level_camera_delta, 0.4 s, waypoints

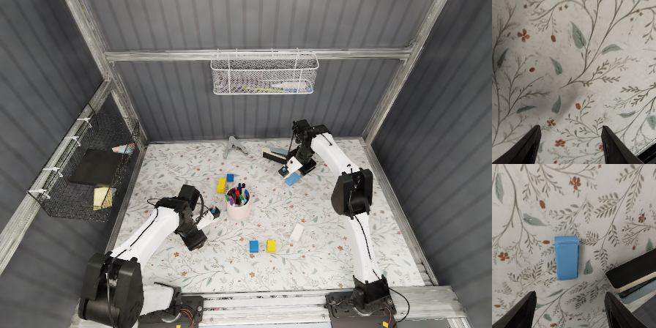R 208 805 628, -10 99 13, -60 -16 78, 67. L -189 820 333, 9 99 6, 60 -1 -80, 59. Camera 889, -1 77 63, 100 1 0

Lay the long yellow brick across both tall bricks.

R500500500500500500499 L458498611505467495501
